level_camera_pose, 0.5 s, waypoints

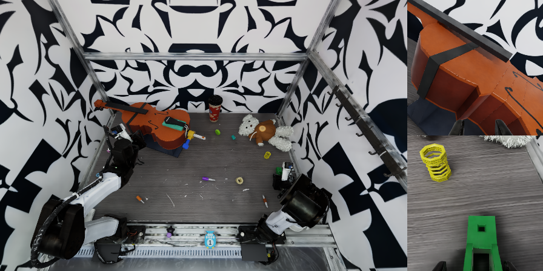R 413 876 413, 7 57 82, 100 1 -9, 43. L -308 673 530, -8 19 98, 87 -47 16, 24. Camera 897, 1 79 61, 100 -1 0
R603719353507557582600501491043 L423668383492519598587453516024

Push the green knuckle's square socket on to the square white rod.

R605721357510557582599499488044
